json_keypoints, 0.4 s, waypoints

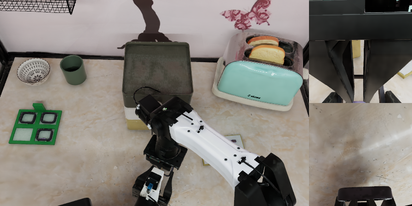R 283 -35 93, -15 6 -99, -43 -90 1, 13. L 271 -33 84, 90 -41 -12, -41 -91 -1, 49. Camera 5 0 867, 54 -1 -84, 1 -100 2
{"right": {"points": [301.7, -41.6, 211.1, 290.5, -19.7, 92.6, 276.4, -49.3, 92.9]}, "left": {"points": [162.3, 16.4, 98.1, 256.5, -64.4, 83.4, 285.2, -1.2, 83.8]}}

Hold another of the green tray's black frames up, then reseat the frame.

{"right": {"points": [298.6, -44.4, 211.3, 284.5, -28.5, 92.8, 275.9, -46.6, 93.1]}, "left": {"points": [162.2, 16.4, 97.8, 259.2, -57.9, 82.6, 281.8, -8.6, 83.0]}}
